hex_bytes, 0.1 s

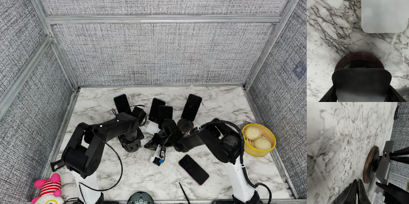R -39 886 440, -85 53 5, -52 -85 8, 0. L -119 858 458, -8 98 19, 88 -2 47, 67. Camera 896, 0 77 64, 100 1 0

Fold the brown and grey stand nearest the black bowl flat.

7FE8077F77FD7FE7EFFFF8008008008047F68016FC
